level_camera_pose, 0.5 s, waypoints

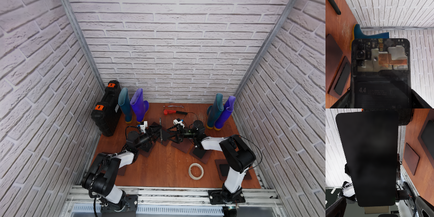R 43 736 405, -100 2 -5, 2 100 -4, 93. L -13 727 429, 84 1 54, 0 -100 1, 73. Camera 936, 1 77 64, 100 -1 0
R511684351400502495502600496093 L497682357584501554500400501073

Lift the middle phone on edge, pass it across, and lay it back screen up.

R511682350400501495501600498094 L497682357584500555500400500060
